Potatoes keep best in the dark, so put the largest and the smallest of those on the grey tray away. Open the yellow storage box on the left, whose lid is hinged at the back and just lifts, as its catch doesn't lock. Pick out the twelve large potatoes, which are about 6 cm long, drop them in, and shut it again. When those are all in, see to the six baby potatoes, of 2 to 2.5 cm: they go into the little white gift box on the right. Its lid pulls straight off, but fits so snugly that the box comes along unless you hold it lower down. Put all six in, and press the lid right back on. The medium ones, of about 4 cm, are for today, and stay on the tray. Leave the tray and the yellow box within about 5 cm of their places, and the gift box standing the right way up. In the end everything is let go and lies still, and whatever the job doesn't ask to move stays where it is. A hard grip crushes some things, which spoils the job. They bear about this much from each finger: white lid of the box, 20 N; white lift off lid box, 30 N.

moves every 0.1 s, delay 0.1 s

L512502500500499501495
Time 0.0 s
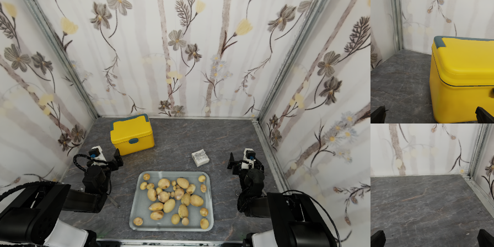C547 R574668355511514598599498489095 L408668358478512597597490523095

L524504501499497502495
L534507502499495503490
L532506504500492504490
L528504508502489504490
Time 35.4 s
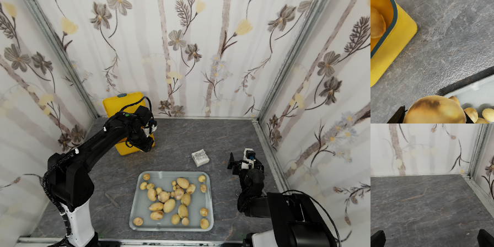C547 R574669355511514598599498489095 L454665363504598522589506454053

L475478536508495497500
L475480536508495497500
L475482536508496497500
L476484536508496497500
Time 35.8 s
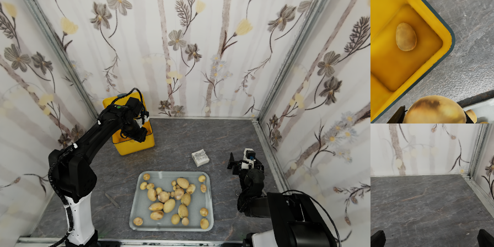C547 R574669355511514598599498489095 L445662375503596528592508462053

L475486537508496496500
L476487537508496496500
L477492536509496496500
L479496534509496496500
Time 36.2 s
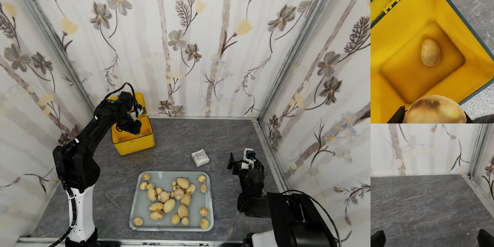C547 R574669355511514598599498489095 L436662387503594533595508469053

L488494524508498496500
L493498523509499496500
L497500520510499496500
L498503519510499496500
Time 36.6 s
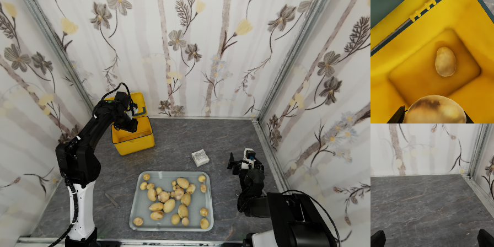C547 R574669355511514598599498489095 L430666393502594535596508473053

L497501515509498497500
L498494515510498497500
L500491514510498497500
L500490511510498497500
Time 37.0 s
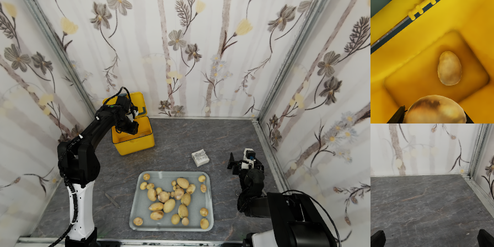C547 R574669355511514598599498489095 L429674395503593537596507474053

L500488510509498497500
L500485509510498497500
L500480510511497497500
L499480510510497497500
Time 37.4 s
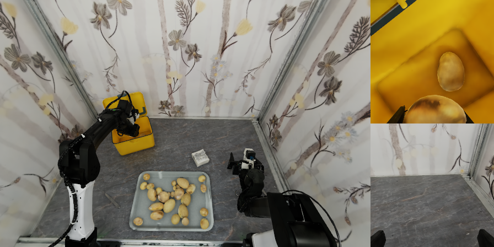C547 R574669355511514598599498489095 L429680396503593537597507475053

L500476508510498497500
L500475506509499498514
L500474505508499498512
L501474503507499498507
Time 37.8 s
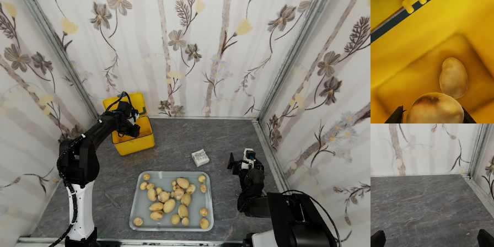C547 R574669355511514598599498489095 L429680397503591540597507477061

L501476502506500498500
L501475502506500498500
L501477503505500498500
L501482503504500499500
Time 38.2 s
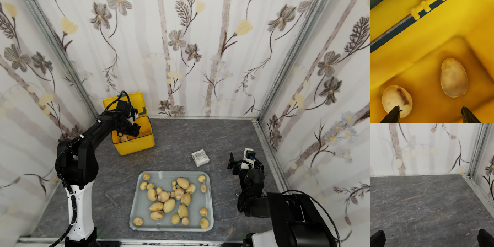C547 R574669355511514598599498489095 L429677397503591542597507477064

L501490503
L501496502
L501497502
L500497502
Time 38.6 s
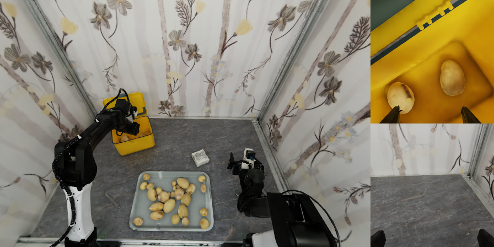C547 R574669355511514598599498489095 L429674397504590544597507478064

L500498502
hold
hold
hold
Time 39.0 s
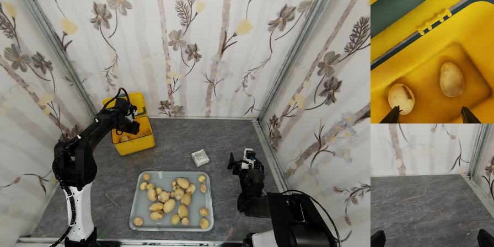C547 R574669355511514598599498489095 L429673398504589545597507478064

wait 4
L502488497498498499500
L504474494497496499500
L513469486495494499500
L520477475492493499500
L527495462489493499500
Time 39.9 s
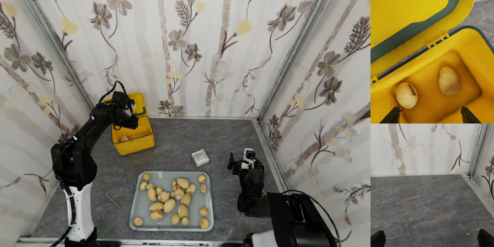C547 R574669355511514598599498489095 L430662398504588547598505482064

L530502456488492499500
L529500456491492500500
L526500458492491500500
L525503459493490501500
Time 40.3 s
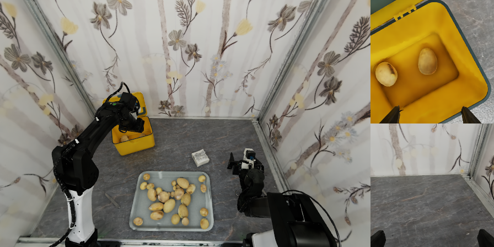C547 R574669355511514598599498489095 L441661387504592539599501486064

L525506460493490501500
L524507460492490501500
L524506461493490501500
L523506461493490501500
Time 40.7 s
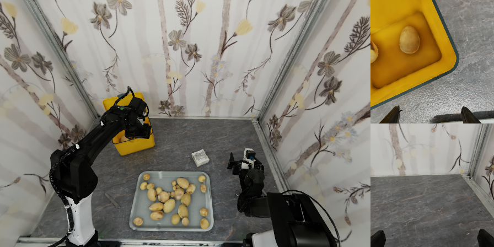C547 R574669355511514598599498489095 L451661376503594533600499493064

L523507460493490501500
L522508460493490501500
L522508460493490502500
L521508460493490502500
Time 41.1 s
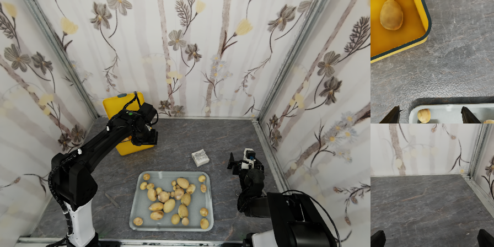C547 R574669355511514598599498489095 L462662364503596528600496501064

L521508460493490502500
L521508459493490502500
L520508459493489503500
L520508459493489503500
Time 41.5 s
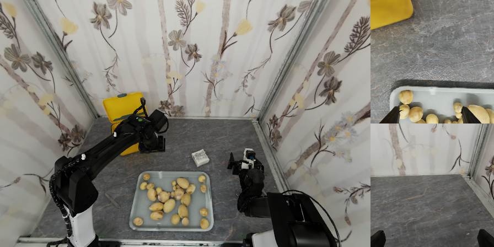C547 R574669355511514598599498489095 L472662353503597522600495508064

L519508459493490503500
L518509459492490503500
L518509459492490503500
L519508459492490503500
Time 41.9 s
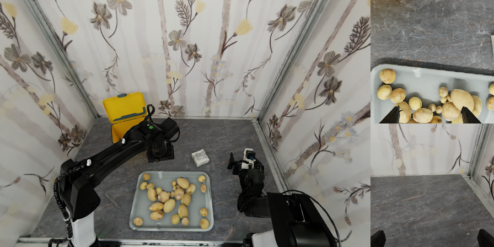C547 R574669355511514598599498489095 L480663344503598519599494514064

L520509458492490502500
L521509459492490502500
L522510460492490502500
L522510461492490502500
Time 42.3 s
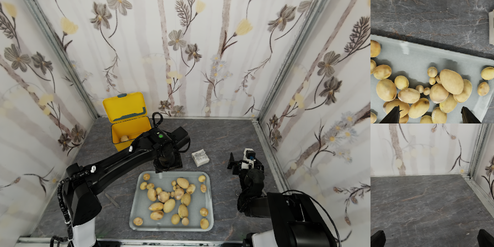C547 R574669355511514598599498489095 L489664332503599514597494522064

L523511462492490503500
L514512473493492504500
L511515475492493505500
L508516477492493505500
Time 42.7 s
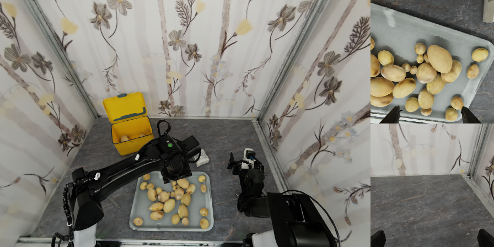C547 R574669355511514598599498489095 L497663322506599510596492528064

L509515477493494505500
L507514479494496506500
L505514481495497506500
L503514484495497506500
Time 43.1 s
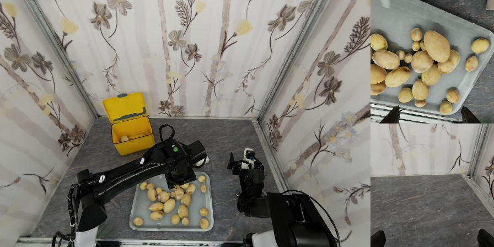C547 R574669355511514598599498489095 L501664317506600506594492533064

L501514486495497506500
L501514486495498506500
L501514486495498506500
L500514486496498506500
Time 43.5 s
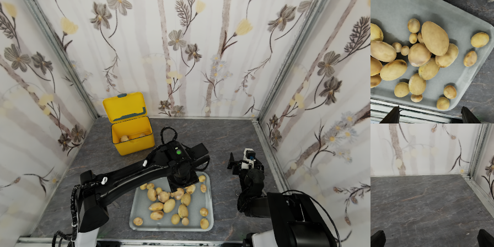C547 R574669355511514598599498489095 L504664314507600505593492536064

L501514487496498506500
L499514489496499507500
L497513491496500507500
L495514493497500507500
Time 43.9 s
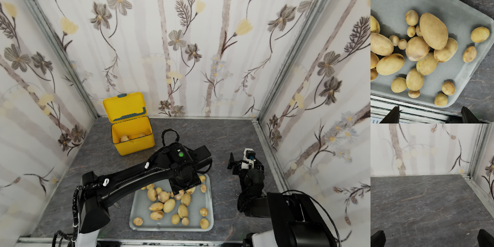C547 R574669355511514598599498489095 L505664312507600504592492537064

L493513493497500507500
L494513493497500507500
L494513493497500507500
L494512494497500506500
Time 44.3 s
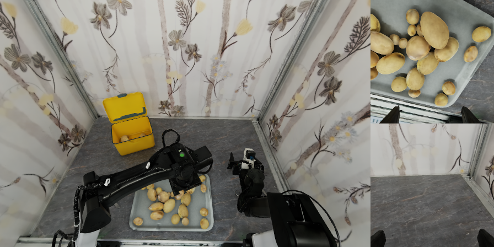C547 R574669355511514598599498489095 L505665311505600502592495538064

L495508497499500504500
L496504499
L497503499
L497503500
